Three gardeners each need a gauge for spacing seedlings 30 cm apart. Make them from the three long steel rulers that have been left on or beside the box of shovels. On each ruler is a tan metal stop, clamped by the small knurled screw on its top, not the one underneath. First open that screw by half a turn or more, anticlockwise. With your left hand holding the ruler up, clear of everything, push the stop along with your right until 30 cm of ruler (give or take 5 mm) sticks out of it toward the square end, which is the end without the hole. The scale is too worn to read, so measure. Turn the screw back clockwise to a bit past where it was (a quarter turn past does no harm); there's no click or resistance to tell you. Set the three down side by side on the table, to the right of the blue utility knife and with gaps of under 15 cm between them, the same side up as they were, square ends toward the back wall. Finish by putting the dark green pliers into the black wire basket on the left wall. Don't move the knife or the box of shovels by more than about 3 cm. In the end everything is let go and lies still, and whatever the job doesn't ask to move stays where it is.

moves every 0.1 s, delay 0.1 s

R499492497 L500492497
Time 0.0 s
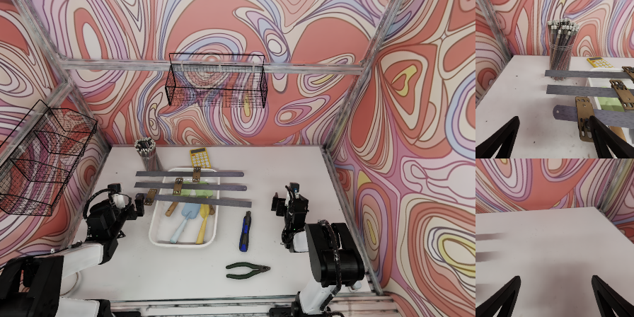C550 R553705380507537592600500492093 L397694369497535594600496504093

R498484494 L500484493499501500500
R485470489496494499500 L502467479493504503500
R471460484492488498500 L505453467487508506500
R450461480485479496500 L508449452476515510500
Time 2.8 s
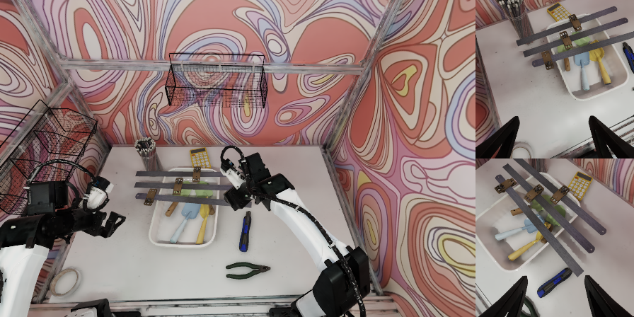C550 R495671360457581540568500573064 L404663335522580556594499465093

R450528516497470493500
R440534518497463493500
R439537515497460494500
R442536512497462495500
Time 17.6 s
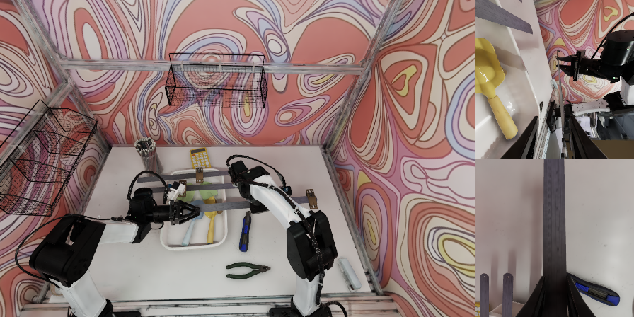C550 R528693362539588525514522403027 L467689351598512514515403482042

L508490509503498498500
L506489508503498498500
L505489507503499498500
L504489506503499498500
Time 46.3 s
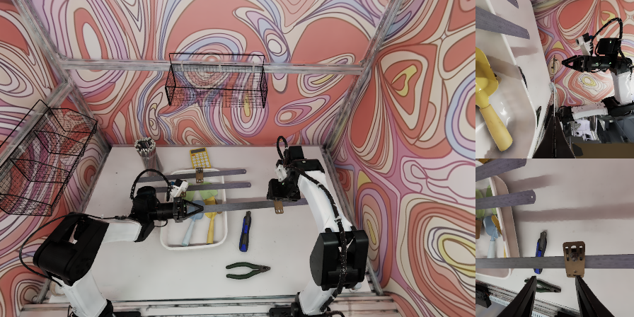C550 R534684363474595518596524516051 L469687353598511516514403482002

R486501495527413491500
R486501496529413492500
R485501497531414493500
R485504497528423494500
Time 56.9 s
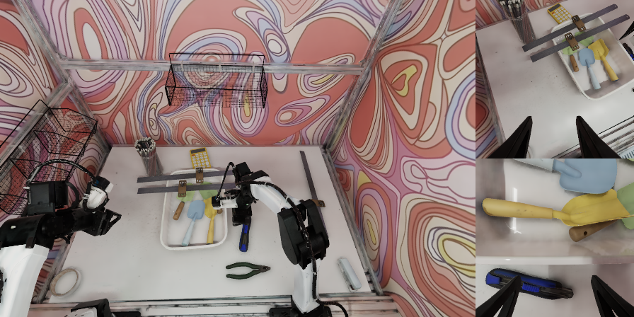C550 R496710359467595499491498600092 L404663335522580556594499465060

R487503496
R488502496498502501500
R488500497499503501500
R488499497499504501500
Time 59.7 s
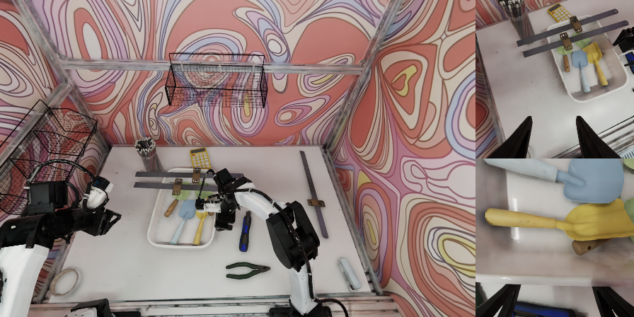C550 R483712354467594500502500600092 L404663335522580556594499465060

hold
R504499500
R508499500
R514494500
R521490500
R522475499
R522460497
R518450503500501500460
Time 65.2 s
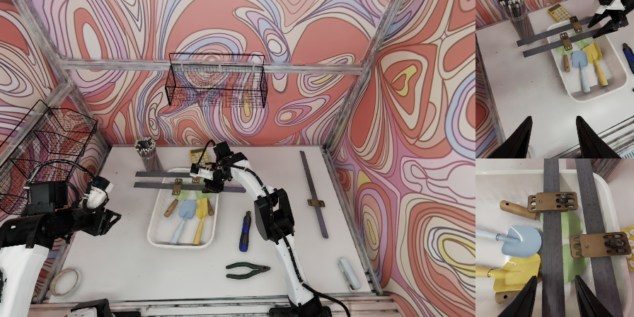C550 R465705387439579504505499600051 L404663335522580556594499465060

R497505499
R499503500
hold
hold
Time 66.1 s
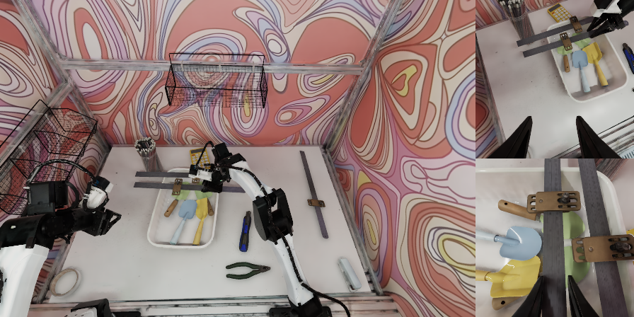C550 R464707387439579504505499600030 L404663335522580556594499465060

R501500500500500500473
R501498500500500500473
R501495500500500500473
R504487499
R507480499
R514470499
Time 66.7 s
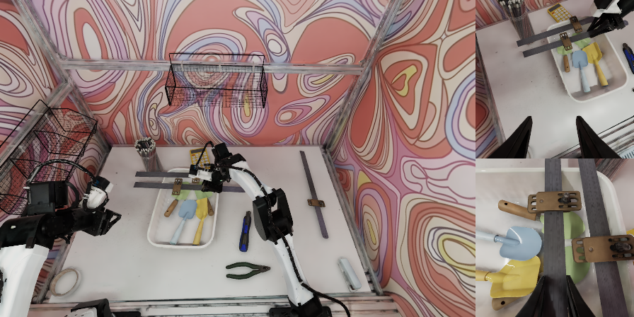C550 R464707387439579504505499600027 L404663335522580556594499465060

R520461499
R524455498
R529448498503499502490
R533446494505499503490
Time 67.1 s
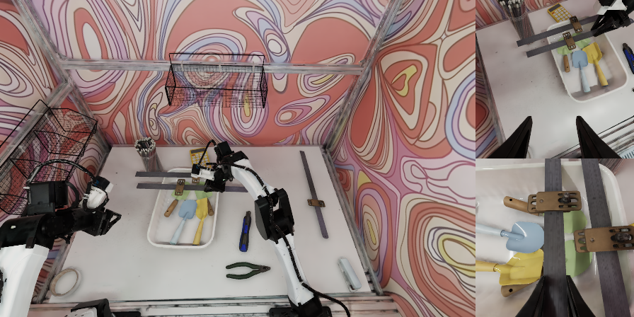C550 R468705386441581501505503600027 L404663335522580556594499465060

R534444489508498504490
R536447484509497505490
R535452482510497506490
R534457483511496507490 L509504502502502495482
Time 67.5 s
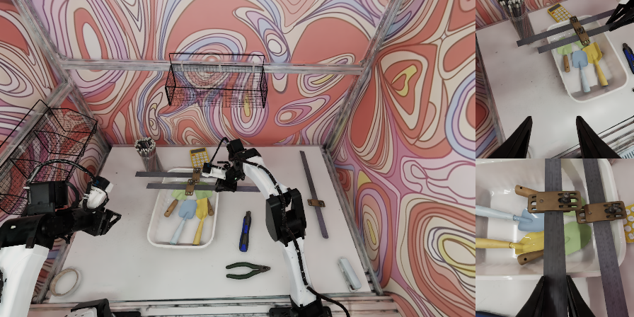C550 R481699382443582500506504600027 L404663335522580556594499465060

R533460483512496508490 L519507505504505490482
R533462484512495509490 L539515510507512478490
R534462483513495509490 L556520514510517468500
R539466480513495509490 L569520518511523461500
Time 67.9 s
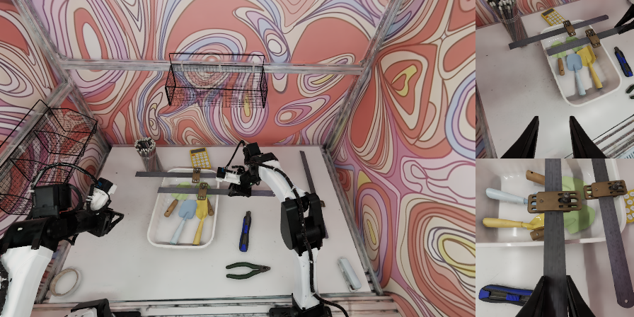C550 R494696375443582503506501600027 L408667336532576557591490461042

R543471476514495509490 L577514521512527458500
R547475473514494509490 L579507523511531457500
R548478473514494509490 L578506523510533457500
R548480473515493509490 L577504520507537459500
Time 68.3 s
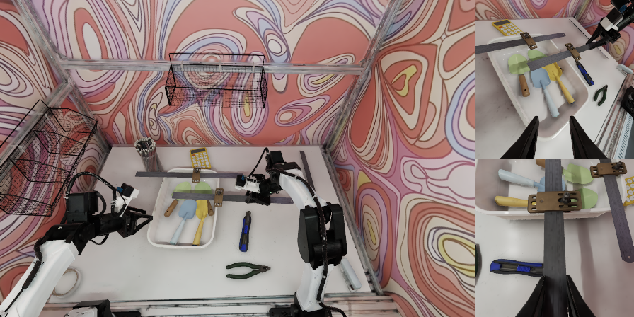C550 R512696367441580506506497600027 L429679342570553547570461440042

R548482471515493509490 L575502517507539461500
R547483470514492508490 L565496512507537467500
R546483468513492508490 L554492507508533472500
R534483472511492507490 L534480503510523480500
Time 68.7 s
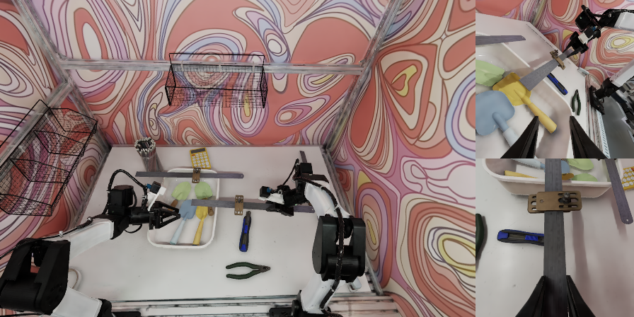C550 R531697360438578513506488599027 L450688349595525518530440426042

R522483475510493507490 L519478500510516487500
R506481483508493507490 L509481495507510492500
R496479488506494507490 L506488495504507495500
R492478492505496507490 L504496494501505497500
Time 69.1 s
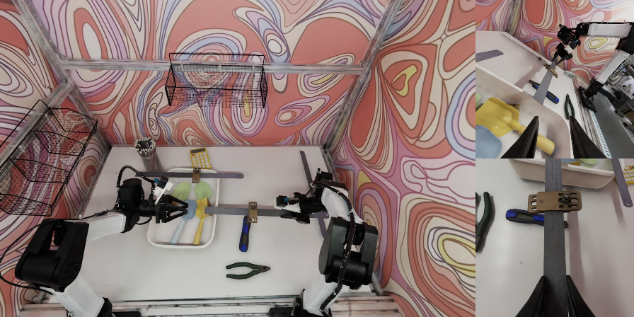C550 R542698355437576514502483599027 L456684351599512507512444418042

R492479494504498506490 L504500494499504498500
R492479495503499506490 L504501495499503499500
R492479495503499506490 L504502496
R493482496503499505490 L502501497
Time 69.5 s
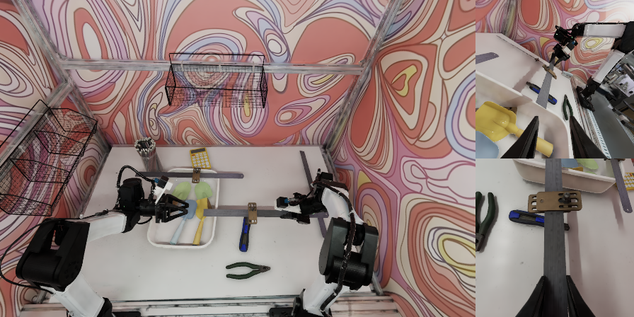C550 R541697354435575514500481598027 L457683351599510504509444417042

R495487498502500504490 L501501498
R497493500
R499498501
hold
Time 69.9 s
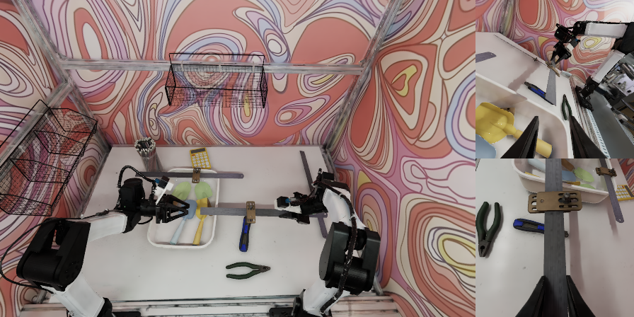C550 R539693352432572515500480598027 L457683350600509503508444417042

R501500502
R502500502
R502500502
R502500502
R501500501
hold
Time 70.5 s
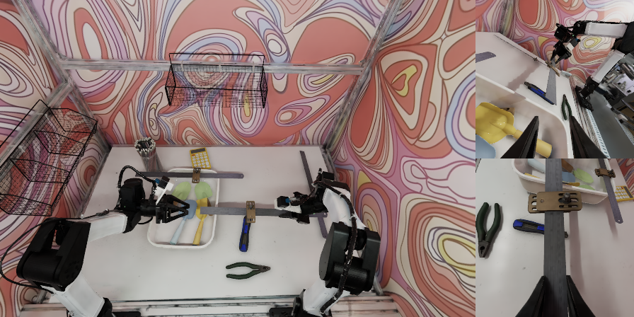C550 R539693353432572515500479598027 L457683350600509503508444417042

hold
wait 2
L503501501492499500500
L505502501483498500500
L512504502466497500500
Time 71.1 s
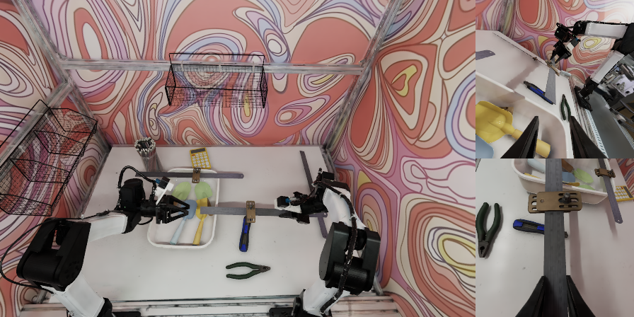C550 R539693353432572515500479598027 L458683350600509502507441420042

L516506504451495500500
L520506505445494500500
L521505506444493500500
L524502507459494500500
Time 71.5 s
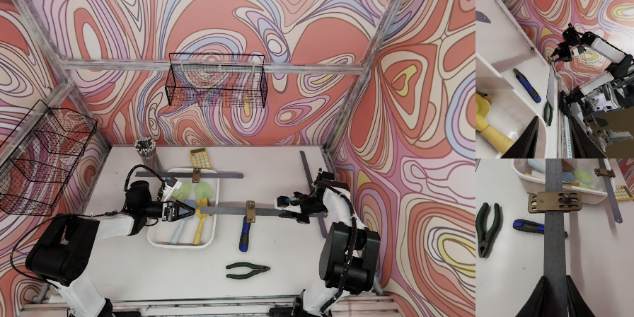C550 R539693353432572515500480598027 L463686349600509500508412452042

L526500508472494500500
L524499508485495500500
L521496510493496499500
L515494512499496499500
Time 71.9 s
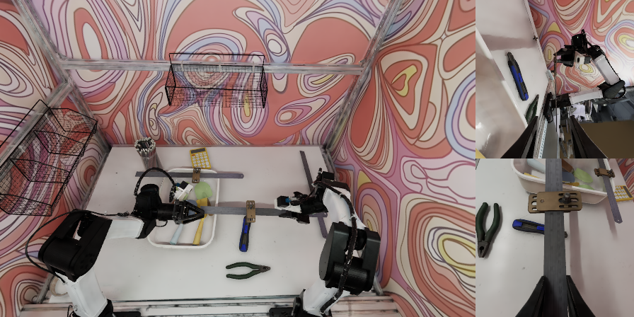C550 R539693353432572515500479598027 L471688348600509499509402482042

L510493513501496499500
L505493511503496499500
L503493510503497499500
L502494509503498499500
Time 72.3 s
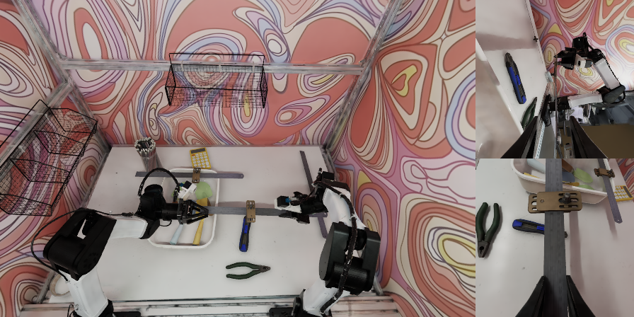C550 R539693353432572515500479598027 L474688349600509501509402484042

L502495509503498499500
L502495508503498499500
L502495507502498499500
L501497504
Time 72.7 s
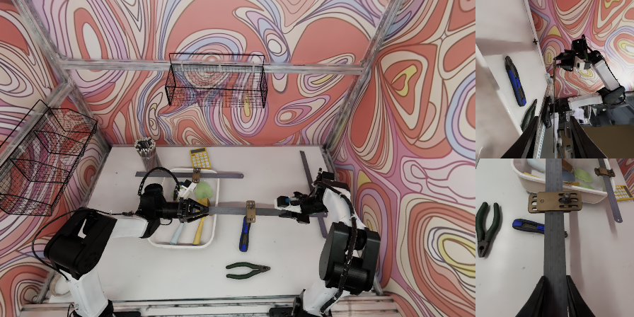C550 R540693353432572515500479598027 L474687350600509502509402483042

L501498502
L500500501
hold
hold
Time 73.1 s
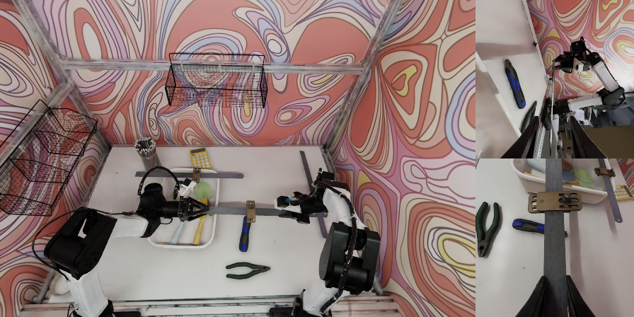C550 R540693353432572515500479598027 L475686351600508503509402482042

L500500500500500500460
L499500500500501500460
L500500500500501500480
hold
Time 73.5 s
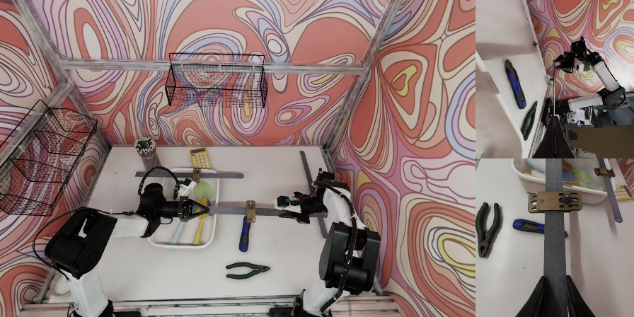C550 R540693353432572515500480598027 L475687351600508503509402482002

hold
L499499499
R500501501500499500520
R501501500500499500520
R501496499500499500517
R501491498 L499498499
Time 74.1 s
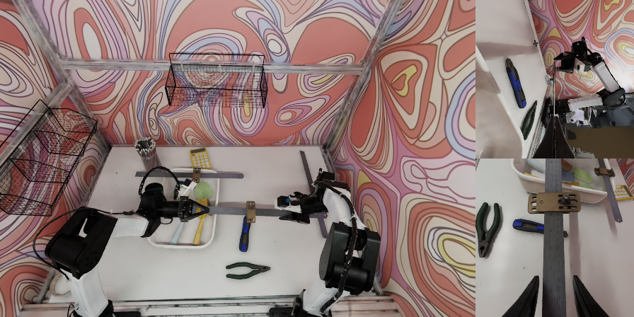C550 R540693353432572515500480598045 L475687351600509503509402484002

R501480496497502500500 L499497499
R501472494495504500500 L500497499
R495473493481516498486 L500497500
R490480492467528497486 L500497500
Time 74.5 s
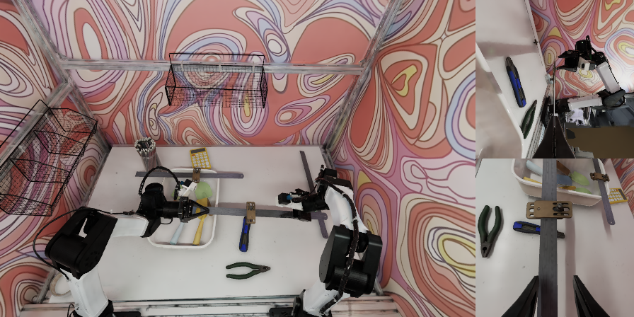C550 R540687353433572517502479598042 L475687351600509502509402484002

R485491493453544496492 L500497500
R480498494444554494500 L500497500
R481502495443565492500 L500497501
R483502498445571490500 L500498501
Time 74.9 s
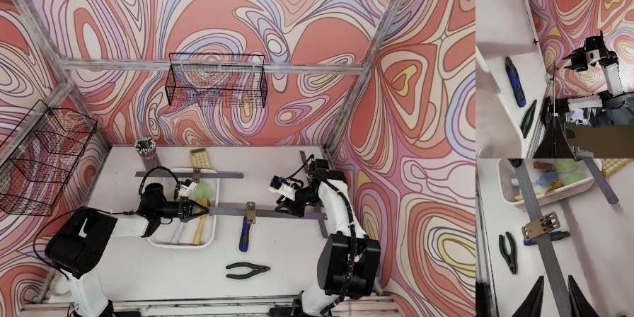C550 R534682353441580512537514592032 L475687351600509502509402484002

R485505499448578489500 L500498500
R484504501451583487500
R484503503456588487500
R483503505460593487500
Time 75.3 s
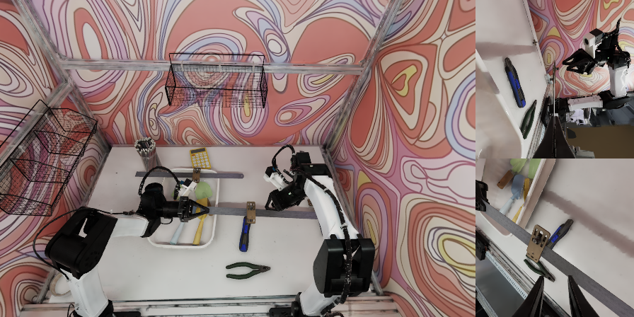C550 R528681352454588507582539542032 L475687351600508502509402483002

R482504506465598488500
R481504508469603488500
R480503510475607491500
R480503512480611492500
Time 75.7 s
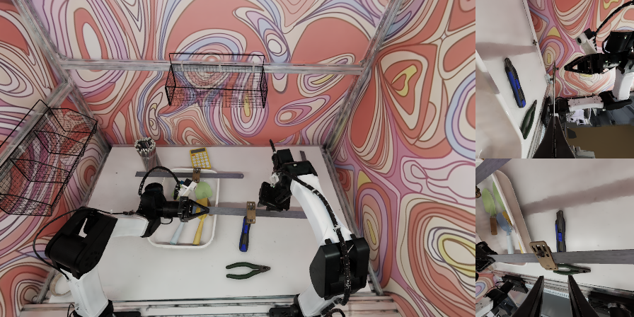C550 R521680351467594508589534470032 L475687351600508502509402483002

R481503513485609495500
R481503515490607496500
R486503515495589497500
R491504516498571497500
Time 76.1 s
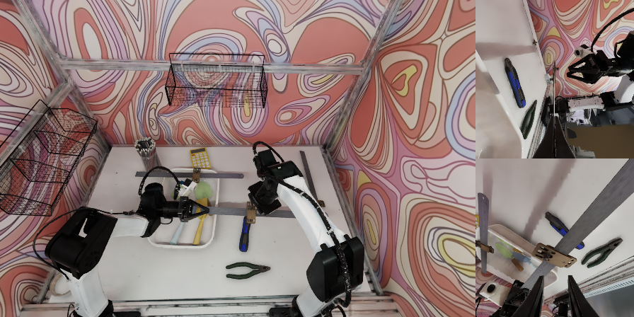C550 R515679350479597513546521414032 L475687351600508502509402483002

R498505515500549497500
R504506514501530496500
R506506513502516496500
R504506511502509495500
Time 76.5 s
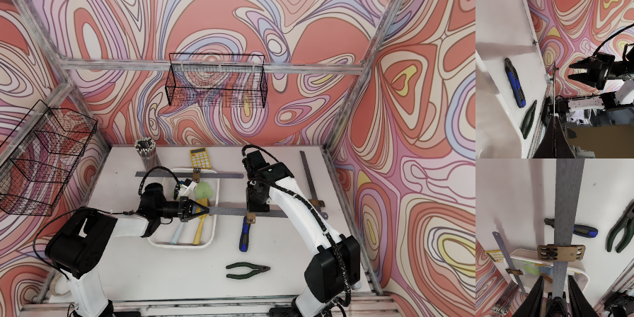C550 R513678352486597519502519402032 L475687351600508502509402483002

R503506510502505495500
R503506509501503495500
R501505507501501496500
R500503505
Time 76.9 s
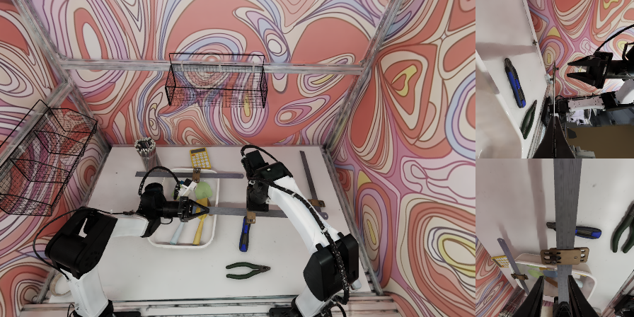C550 R514680354489597520497520402032 L475687351600508502509402483002

R500501502
hold
hold
hold
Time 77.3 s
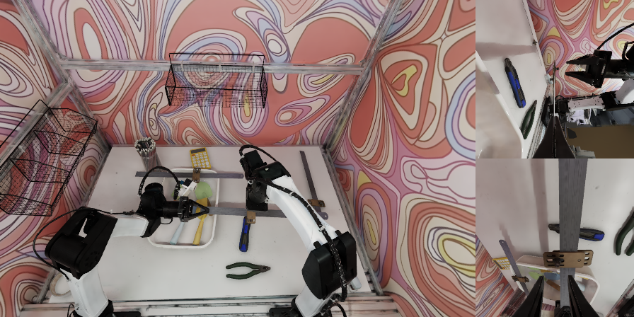C550 R514680355491597521497521402032 L475687351600508502509402483002

hold
R499502500
R500504500499500500500
R500509501497500500500
R500514501496500499500
R500516501496500499500
R501516501497500500500
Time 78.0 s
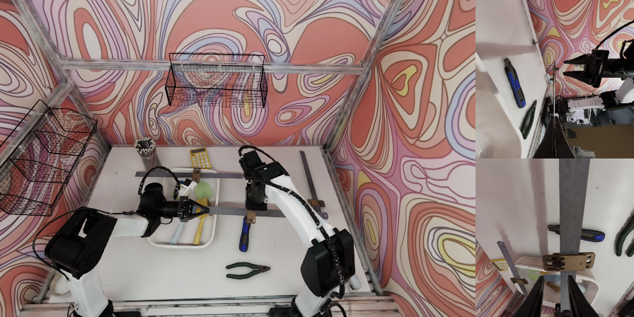C550 R513682355492598520497519402032 L475687351600508502509402482002

R501514500
R502514498
R502512497
R502511497497500500500
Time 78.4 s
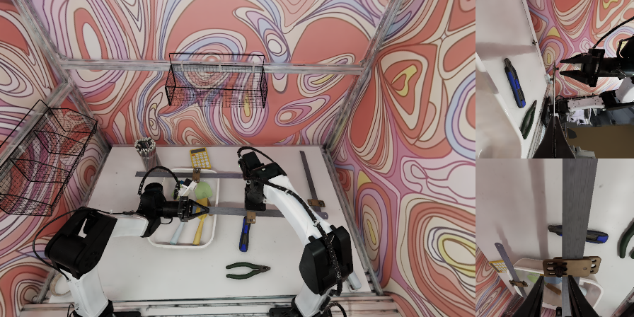C550 R513684356492598520497519402032 L475687351600508502509402482002

R502509497497500500500
R503509496497500500500
R503508496497500500500
R503508496497500500500
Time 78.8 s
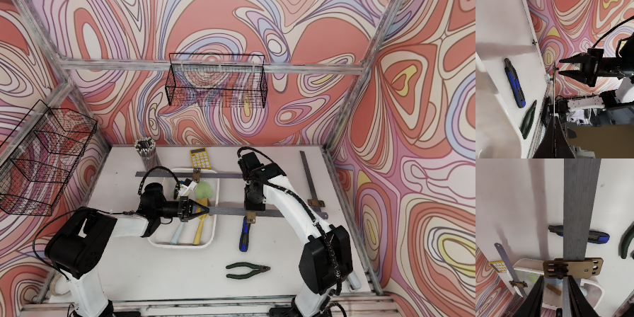C550 R513685356492598520497519402032 L475687351600508502509402482002

R502506496
R500504497
R500503498
hold
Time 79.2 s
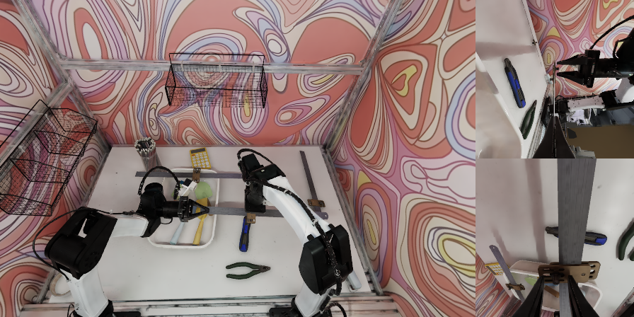C550 R513687355492598518497518402032 L475687351600508502509402482002

hold
hold
hold
R502499501500501500468
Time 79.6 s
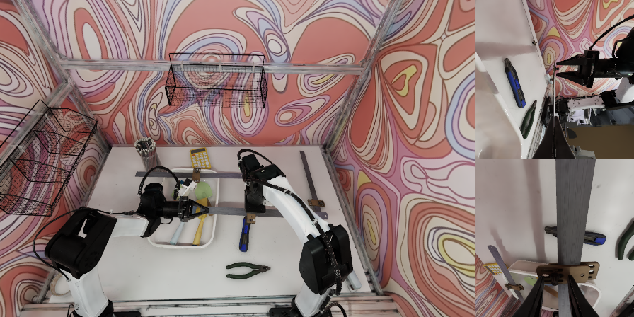C550 R513687355492598517498517402032 L475687351600508502509402482002

R503498501500502500468
R503498501500501500487
R503498501500501500493
R502498501500501500493
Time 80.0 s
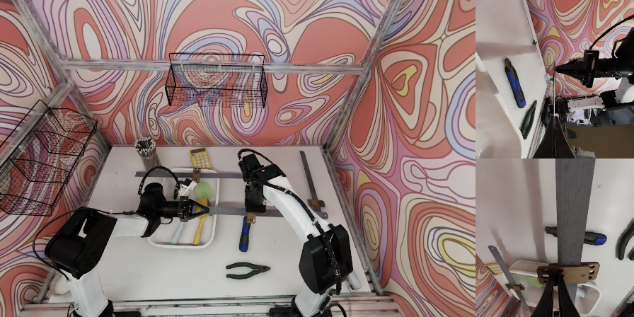C550 R513687355491598517497517402008 L475687351600508502509402482002

R502498500500501500493
R502498500500491498493
R502498500501481496493
R502498500503459492493
R502497500505441489493
R502497500506427486493
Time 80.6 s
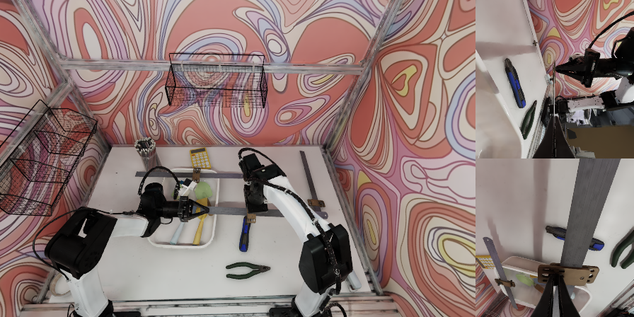C550 R513687356491598517519518404008 L475687351600509502509402483002

R502497500506419485493
R502497500507415484493
R501497500507413484493
R501497501507412484493
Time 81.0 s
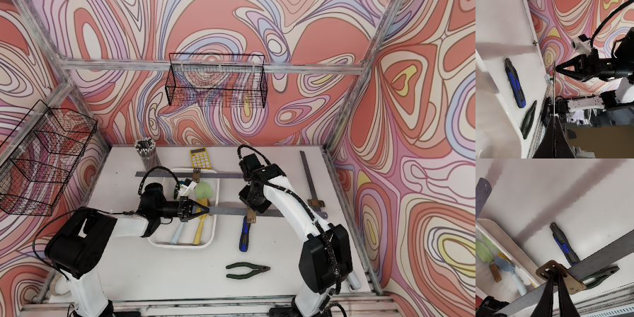C550 R514687355492598516582516445008 L475687351600509502509402483002

R501497501507411484493
R501496501508410484493
R501496501508410484493
R500496501508410484493
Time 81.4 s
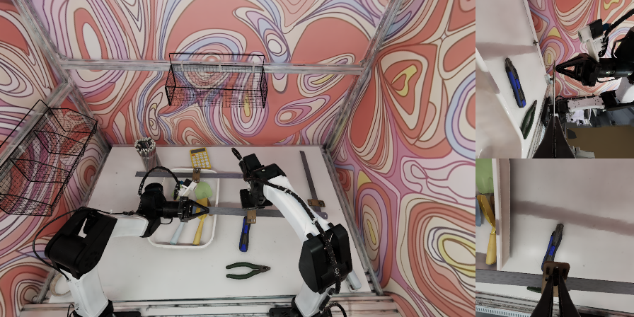C550 R514687355492598516596503526008 L475687351600509502509402483002

R500496501508411485493
R500495501508411485493
R500496501508411485493
R500496501507421486493
